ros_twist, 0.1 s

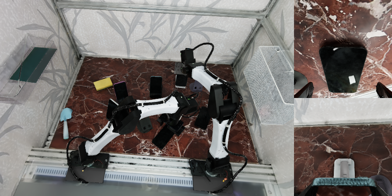R 551 -175 137, 69 -4 -72, -5 -100 0, 71. L 179 -93 53, -12 7 -99, -58 -81 1, 90. Camera -179 12 898, 55 3 -84, 7 -100 1

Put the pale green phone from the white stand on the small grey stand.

right_twist: {linear: {x: -0.062, y: 0.061, z: 0.111}, angular: {x: -0.02, y: 0.00, z: 0.20}}
right_gripper: {position: 0.031}
left_twist: {linear: {x: 0.035, y: 0.040, z: 0.159}, angular: {x: -0.34, y: -0.31, z: -0.14}}
left_gripper: {position: 0.091}
